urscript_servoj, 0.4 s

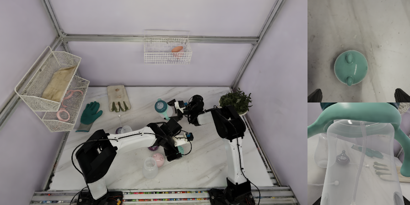R joints 15 133 73 62 -79 -18, 419 -15 125, -8 100 -1, 95 8 31, 78. L joints -56 99 69 -33 11 22, 205 -55 93, 8 -48 -88, -99 -17 0, 88. Camera -143 82 870, 65 -3 -76, -2 -100 2
servoj([0.2610, 2.3254, 1.2681, 1.0736, -1.3787, -0.3063]) # right
rq_move(41) # right
servoj([-0.9774, 1.7241, 1.2006, -0.5704, 0.1930, 0.3770]) # left
rq_move(15) # left

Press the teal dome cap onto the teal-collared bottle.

rq_move(151) # right
servoj([-0.9545, 1.7342, 1.1497, -0.5187, 0.1768, 0.3378]) # left
rq_move(16) # left
